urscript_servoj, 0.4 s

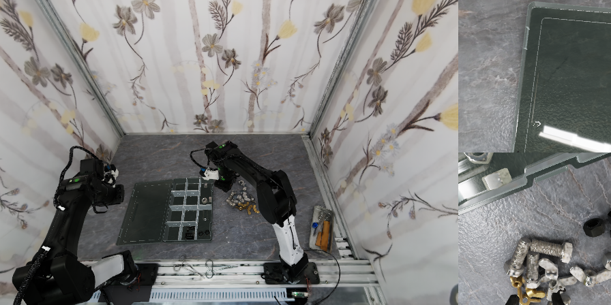R joints 37 119 106 -77 0 -32, 314 -61 108, -1 -2 -100, 94 -35 -1, 20. L joints 16 67 59 -64 3 5, 238 365 162, 32 5 -95, 16 -99 0, 20. Camera -130 -74 887, 64 0 -77, -1 -100 0
servoj([0.6506, 2.0797, 1.8429, -1.3498, 0.0062, -0.5613]) # right
rq_move(199) # right
servoj([0.2828, 1.1656, 1.0341, -1.1093, 0.0544, 0.0819]) # left
rq_move(200) # left

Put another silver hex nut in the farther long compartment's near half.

servoj([0.4919, 2.1448, 1.9056, -1.3346, 0.0053, -0.7016]) # right
rq_move(200) # right
rq_move(201) # left
